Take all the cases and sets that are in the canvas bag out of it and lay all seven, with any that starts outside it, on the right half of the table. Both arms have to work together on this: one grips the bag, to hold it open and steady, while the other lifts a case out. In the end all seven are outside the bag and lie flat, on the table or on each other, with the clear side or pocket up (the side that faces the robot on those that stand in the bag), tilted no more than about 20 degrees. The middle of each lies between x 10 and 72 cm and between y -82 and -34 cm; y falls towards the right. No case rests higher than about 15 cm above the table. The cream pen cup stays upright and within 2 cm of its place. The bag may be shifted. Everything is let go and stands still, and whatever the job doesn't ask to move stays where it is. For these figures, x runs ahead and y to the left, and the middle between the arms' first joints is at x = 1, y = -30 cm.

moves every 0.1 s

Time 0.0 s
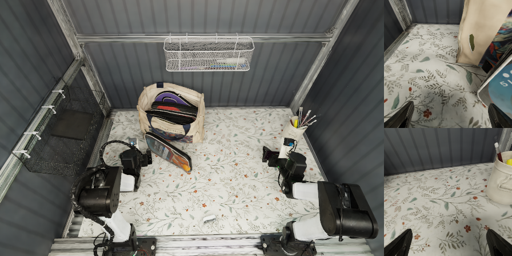C551 R595697377499532595599511498091 L430710383487544589599505512091

R492497497499498499465
R485494494498496498465
R473487489497493496481
R463482485496490495500
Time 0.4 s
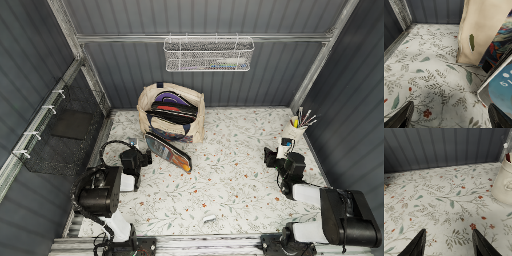C551 R589695375494533594599509503057 L430710383487544589599505512091

R451479479493487493500
R445479476490486491500
R440479475488485490500
R441482473487485489500
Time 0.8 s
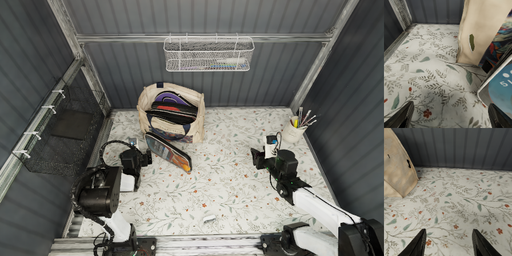C551 R568684369477538590597504523056 L430710383487544589599505512091

R443488473485486488500
R445490474485487487500
R445489478487488487500
R446490482488488487500
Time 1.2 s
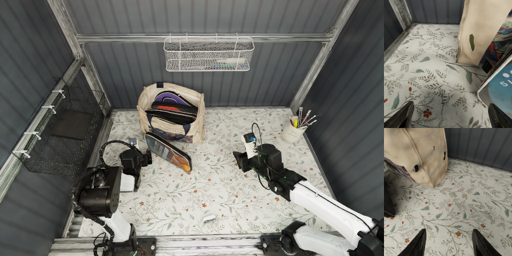C551 R548678363465548580591498540056 L430710383487544589599505512091

R445494486488488488500
R444493489489489489500
R442493492490489490500
R440492494491488490500
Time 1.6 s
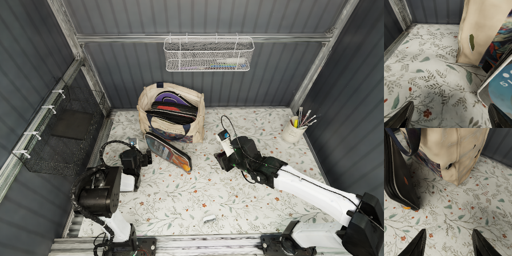C551 R524675359458562566581494558056 L430710383487544589599505512091

R440493497491488491500
R439494498491487491500
R438496498491486491500
R437497497491485491500
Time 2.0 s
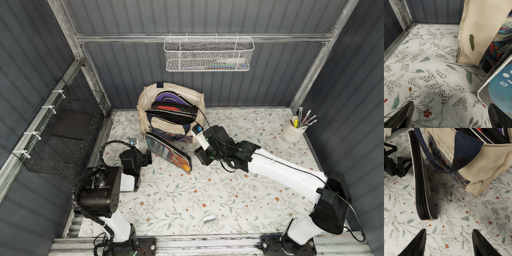C551 R505672362455569557574493567056 L430710383487544589599505512091

R442501499491485491500
R446505503491485491500
R460509505492488492500
R470512506493490493500
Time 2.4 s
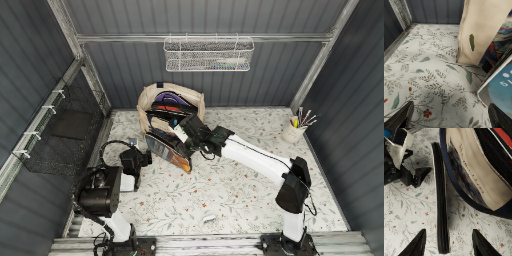C551 R485671367453576546564493577056 L430710383487544589599505512091

R481512501494492494500
R485509501495493495500
R490506499496495497500
R493504498497496498500
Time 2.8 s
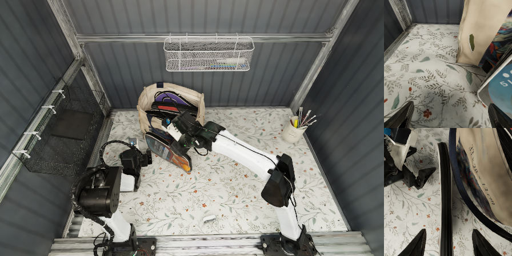C551 R480673369454579541559494580056 L430710383487544589599505512091

R497504497498497498500
R498503498498498498500
R498502498
R497502498
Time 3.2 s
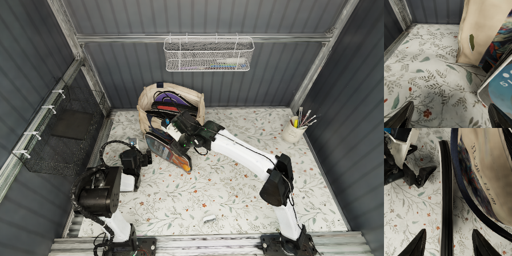C551 R480674368454580540559493581056 L430710383487544589599505512091

R498503498
R498503498
R498502499
hold
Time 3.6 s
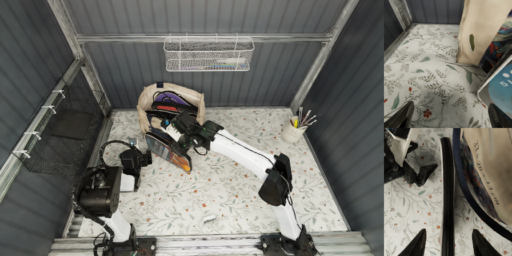C551 R480675368455581538558494581056 L430710383487544589599505512091

hold
hold
hold
R496510502499500499500
R492521505497500496500
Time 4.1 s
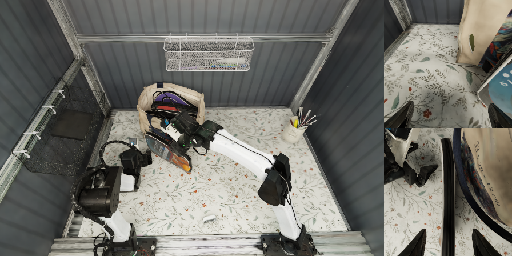C551 R479675369455581538558494581056 L430710383487544589599505512091

R490530507496500494500
R491535507495500493500
R496532503495500493500
R498525501496500494500
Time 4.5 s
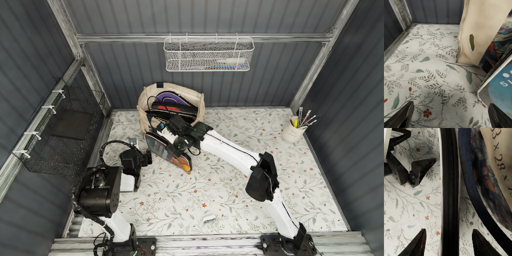C551 R475686371460585534557494582056 L430710383487544589599505512091

R500516500497500495500
R500510500498500497500
R501506500
R502504499
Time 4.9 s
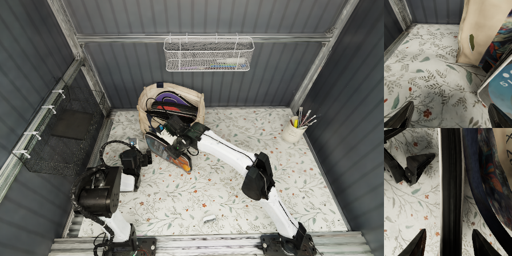C551 R475689371462587532557495582056 L430710383487544589599505512091

R501503499
R501502500
R501502500
R501502499
R501502500
R501502500
R501502500
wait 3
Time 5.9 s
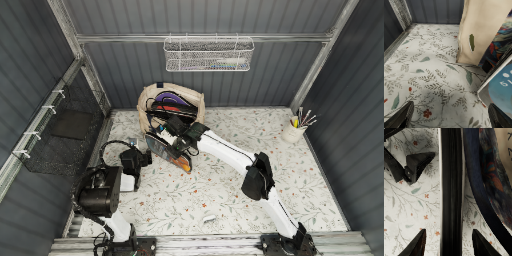C551 R475689371462587532557495582056 L430710383487544589599505512091

R500501500500500499460
R501501499500500499460
R501501499500500499463
R501500500500501500479
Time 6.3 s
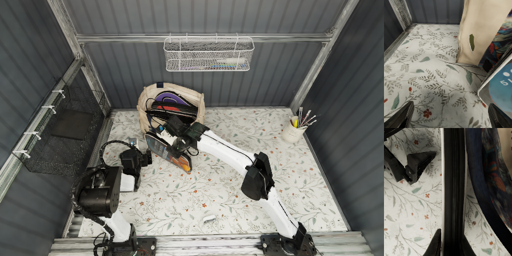C551 R475689371462587531557495582019 L430710383487544589599505512091

R502499499500501500482
R503499499500501500482
R510495492500501499482
R517491485
R527487477
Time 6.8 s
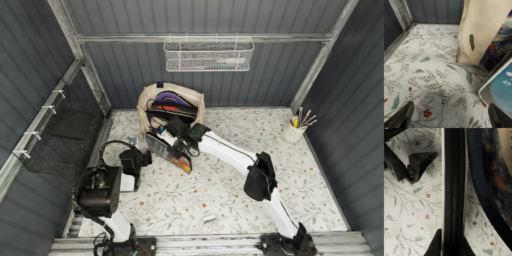C551 R476689370461587531556495582019 L430710383487544589599505512091

R534482471
R541479466
R544477465
R549474467501501502490
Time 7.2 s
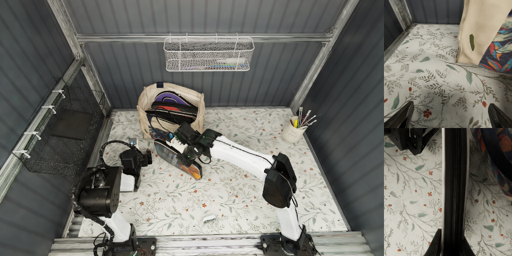C551 R489689359465590528556496583018 L430710383487544589599505512091

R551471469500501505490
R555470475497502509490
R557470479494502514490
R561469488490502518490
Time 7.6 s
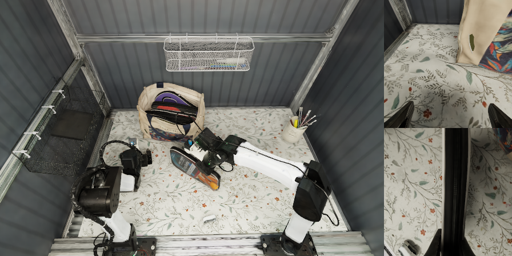C551 R509688349465592520558504581018 L430710383487544589599505512091

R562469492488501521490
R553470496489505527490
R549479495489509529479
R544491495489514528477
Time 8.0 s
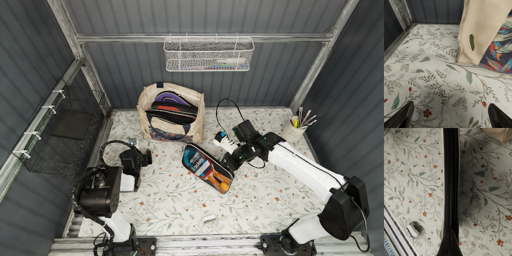C551 R528682349450585515564525573000 L430710383487544589599505512091

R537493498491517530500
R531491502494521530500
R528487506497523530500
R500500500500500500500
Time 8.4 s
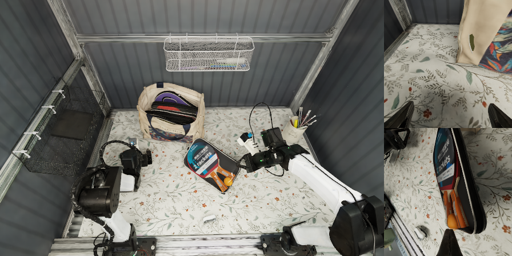C551 R545686350435573522572548550000 L430710383487544589599505512091

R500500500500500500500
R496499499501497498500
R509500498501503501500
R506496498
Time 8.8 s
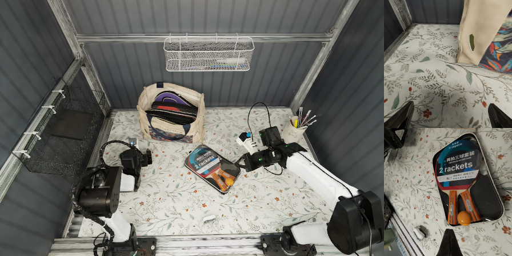C551 R544687351436575520572548550000 L430710383487544589599505512091

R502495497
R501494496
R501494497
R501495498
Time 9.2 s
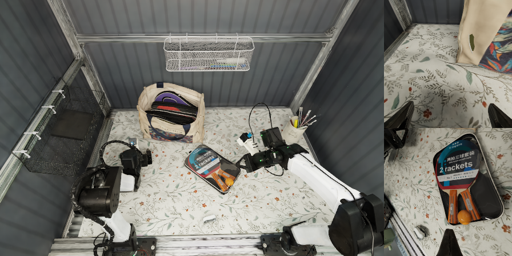C551 R544686350436574521572548551000 L430710383487544589599505512091

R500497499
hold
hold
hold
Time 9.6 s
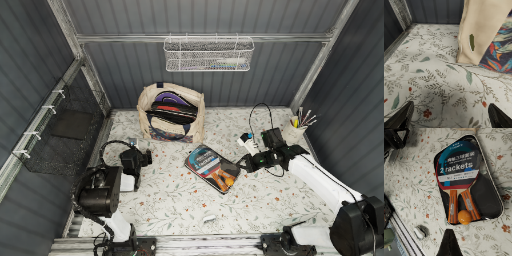C551 R544686349436574522572547551000 L430710383487544589599505512091

hold
hold
hold
R488502499503486495540
R476505499507472489540
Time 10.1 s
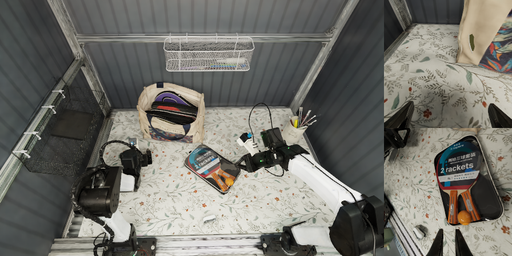C551 R543686350436574520570546555027 L430710383487544589599505512091

R467508499511460485540
R466511499513454482540
R471514497514453480538
R473515496515452478519
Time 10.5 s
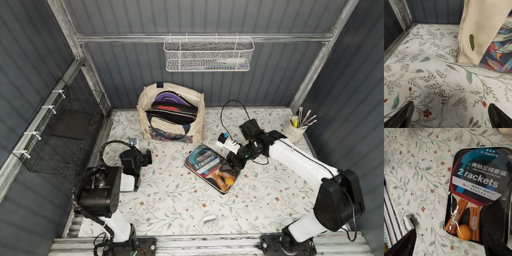C551 R531687351440580504547531583081 L430710383487544589599505512091

R475517494515451477500
R477518494514451477500
R478521495514451476500
R479524497514451475500
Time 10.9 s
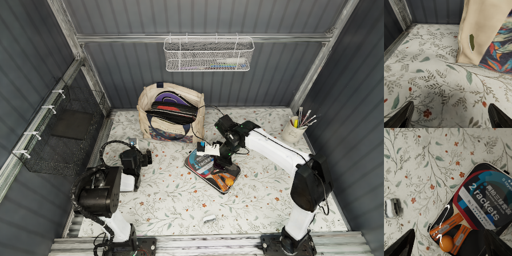C551 R516690352458590492500508600085 L430710383487544589599505512091

R478528498513451475500
R478531500513451474500
R478534502513452474500
R478536503513452473500
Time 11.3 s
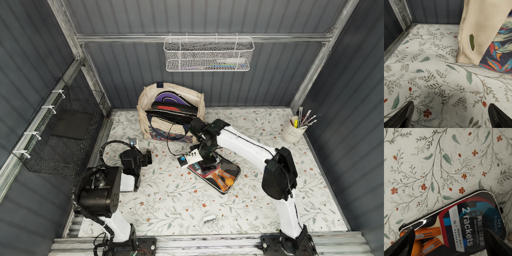C551 R502697354478597493454496589085 L430710383487544589599505512091

R485539503511458475500
R492541502509464477500
R506543500505476481500
R512543500502485485500
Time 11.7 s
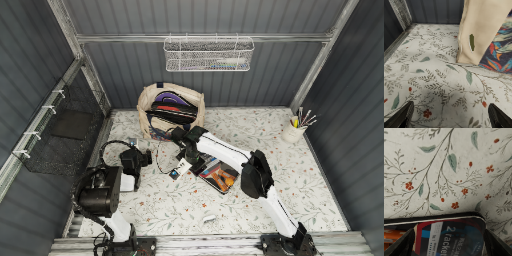C551 R495707355494600498427496569085 L430710383487544589599505512091

R513541500501492489500
R511542500500495492500
R508537500500497493500
R507530500500497494500
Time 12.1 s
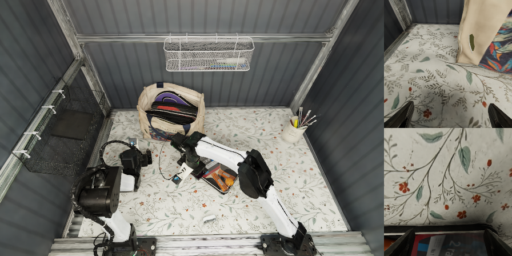C551 R496715355496600499425498566085 L430710383487544589599505512091

R506521501500498494500
R508518499500498493500
R509516498499498493500
R510516497499498493500
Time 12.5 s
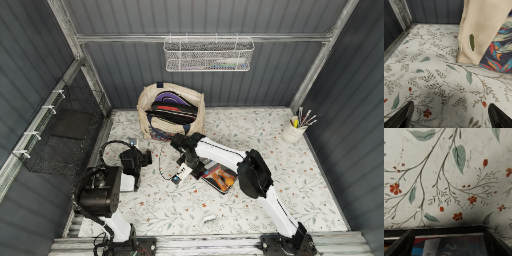C551 R495716356495600501425496565085 L430710383487544589599505512091

R511516496498498492500
R511515495498498492500
R510513496498499493500
R508508496498499495500
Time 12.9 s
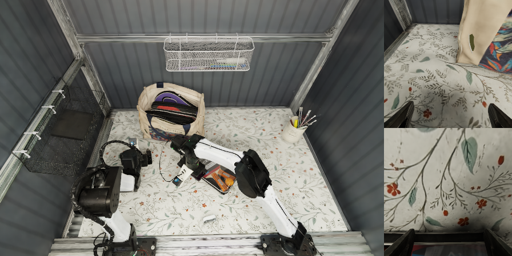C551 R497720355500600499424500565085 L430710383487544589599505512091

R505502497499499497500
R502499497
R501499498
hold
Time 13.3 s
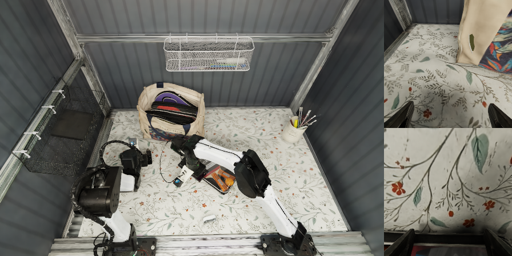C551 R498720355502600499423502564085 L430710383487544589599505512091

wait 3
R501503503
R503507505
R508507511500502500500
R512507516500503500500
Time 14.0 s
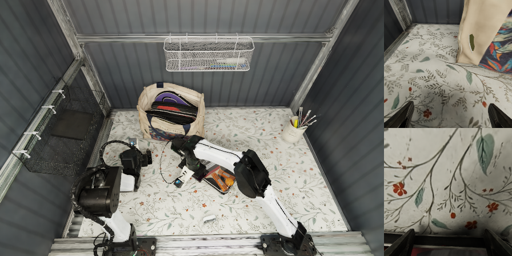C551 R498721354503600498423503563085 L430710383487544589599505512091

R517505523500508501500
R525505531501512501500
R535505539501517500500
R541504542502521499500
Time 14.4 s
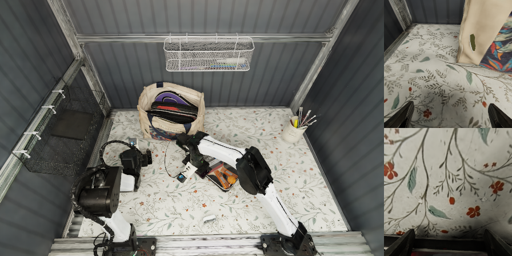C551 R503722359501600496428503569085 L430710383487544589599505512091

R546502544502523499500
R552501548503526499500
R556500549503528498500
R556498547504528499500
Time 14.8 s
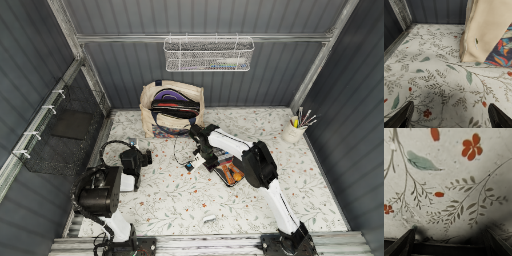C551 R516723370499600495444504583085 L430710383487544589599505512091

R557497541504528498500
R554498534503526497500
R554497529502526497500
R557497528502527497500
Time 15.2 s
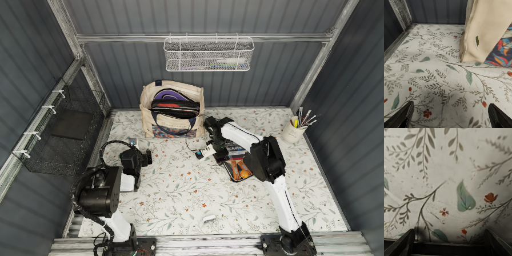C551 R530723380498600496465503594085 L430710383487544589599505512091

R560497524502527497500
R562497522502528497500
R563497518502528496500
R563497516501528496500
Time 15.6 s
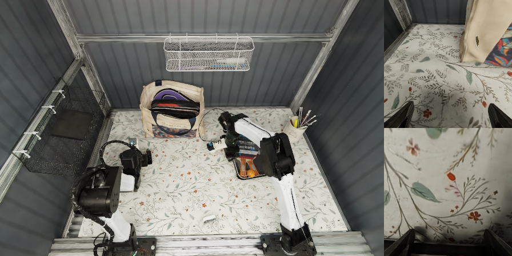C551 R545723386497600496489503599085 L430710383487544589599505512091

R564498511501528496500
R564497508501529497500
R563497503501529496500
R560497501501528497500
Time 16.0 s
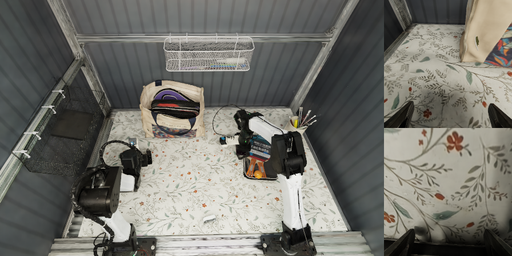C551 R562723388497600497514503599085 L430710383487544589599505512091

R555497499500526496500
R549497497500523497500
R500500500500500500500
R500500500500500500500
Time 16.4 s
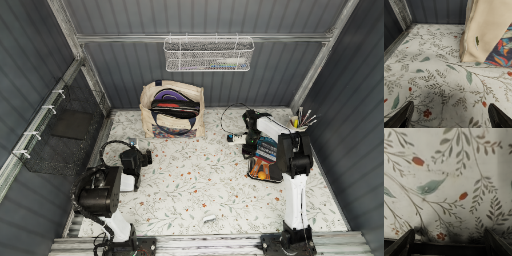C551 R569723388497600497524503597085 L430710383487544589599505512091

R498500500
hold
R501500502
R501500502
R501500502
R501500502
R501500502
R501500502
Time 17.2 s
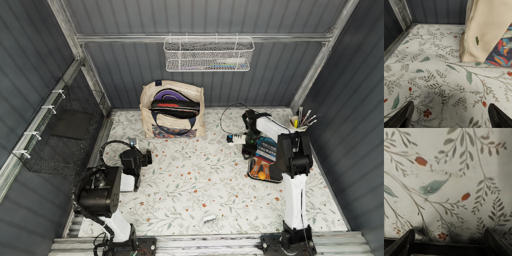C551 R569723388498600497523504597085 L430710383487544589599505512091

R501500502
R500487502501500500460 L505494498502506508460
R499475502500500500460 L510488497505513516460
R499463499501501501474 L514482495507518522477
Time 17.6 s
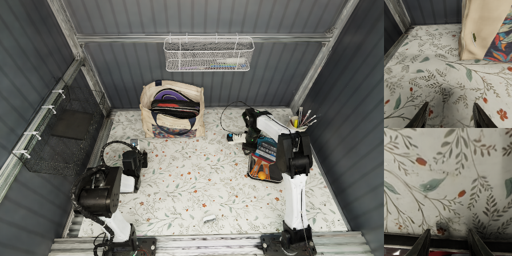C551 R569720389498600497523503597045 L431710382488543589599513507052

R500458495501502502494 L517474497510522525500
R502457486502505505500 L519467499512524527500
R503448483505508508500 L520466499513525528500
R503442480508511512500 L521469498512525528500
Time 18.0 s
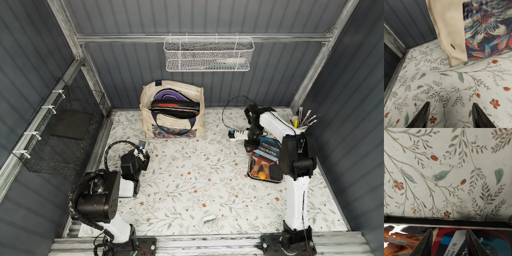C551 R569711386496600498526503597041 L436704380499535594592537487050

R504443477508514515500 L522471497512525529500
R504449476508515516500 L522472497511525529500
R501453476508515517500 L522473496511525528500
R499454477508515518500 L522474496511525528500
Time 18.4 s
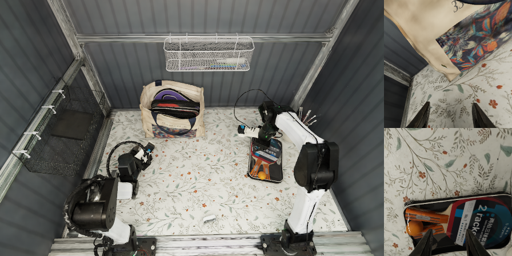C551 R573697378485599506539501592041 L441696380514526596574562473050

R499453480510515518500 L524478495509525528500
R499452481511515518500 L525481496508525529500
R499452480510514518500 L526480498508524529500
R497457483509513517500 L526478500509524528500
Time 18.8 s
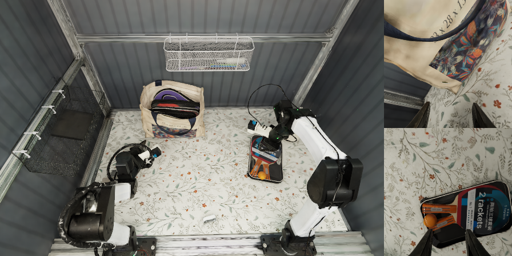C551 R576684372474595517552499585041 L447690379528523593547581465050

R497463484508511515500 L527479500508525528500
R495473486506508513500 L528480499507525528500
R495478488504506511500 L530482498507525528500
R494482492504505509500 L531483497507525528500
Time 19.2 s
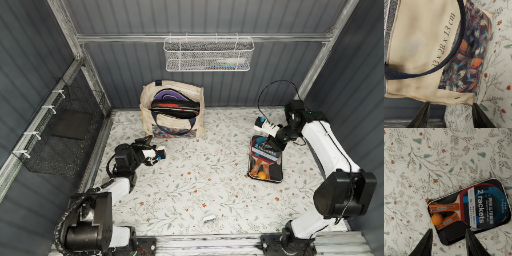C551 R577677368468592523559500581041 L454683380541525588515593467050

R494485494504504508500 L531485496506525528500
R494488495504502506500 L528486496505524526500
R495489496504502505500 L526487495505522524500
R495490497504501505500 L520492493503517518500
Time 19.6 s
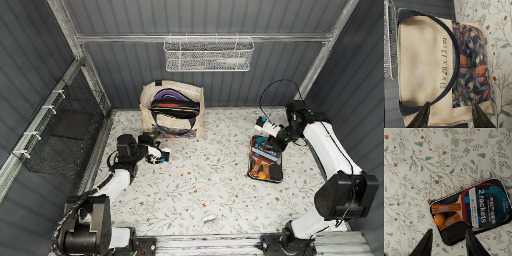C551 R576676368466591524560501580041 L461678381551530581487595473050

R495490497504501505500 L516496492502513513500
R495489498504501504500 L510497493500509508500
R496490499504501503500 L507495495500506504500
R497493501503501502500 L505492497501504502500
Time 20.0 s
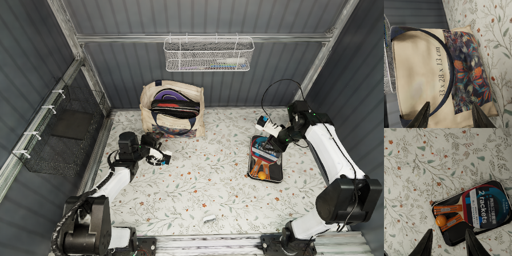C551 R575674367464589526561501579041 L463679380554535576474593475050

R498498502 L505492497501503500500
R499501502 L505491498501503500500
R500501501 L505491498501503499500
L504491499
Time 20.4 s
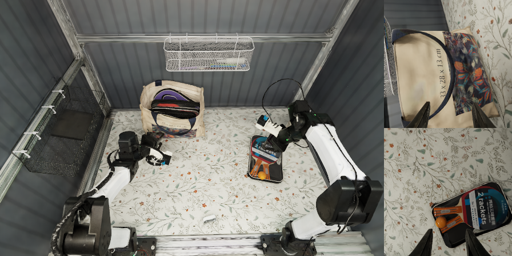C551 R575673367463589528561501579041 L464678379555535575473593476050

L503494499
L502498499
hold
hold
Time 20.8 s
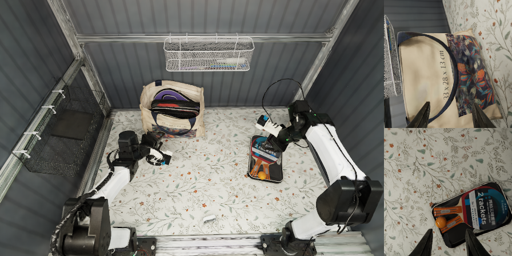C551 R575673367463589528561501579041 L465677379557535575473594477050

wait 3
L506505509
L512509517
L516514525
L515518530
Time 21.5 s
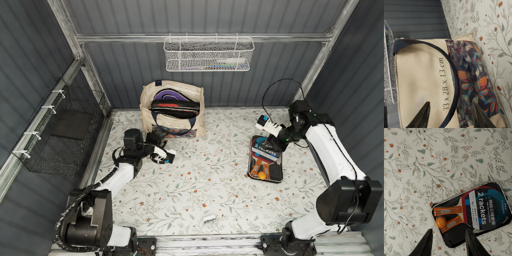C551 R575673367463589528561501579041 L470680383559535572473593477050

L514517531500496500500
L513514532501496500500
L512512531502495500500
L510511529502495500500
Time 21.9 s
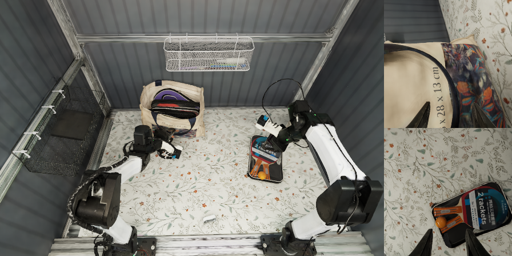C551 R575673367463589528561501579041 L476684390559536572472593476050

L506510522502495500500
L502508517501496500500
L498506512501496500500
L497505509501496500500
